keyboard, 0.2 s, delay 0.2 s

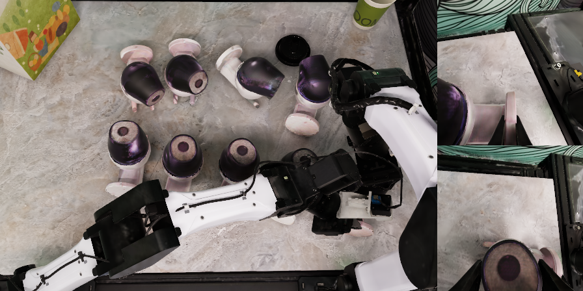R 336 708 228, 50 83 -23, -4 -24 -97, 64. L 290 759 137, 76 60 -25, -26 -7 -96, 12. Camera 828, 2 93 37, 100 -2 0

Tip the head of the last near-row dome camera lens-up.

R> a9 r1 w3 i3 q4 j14 z15 L> x12
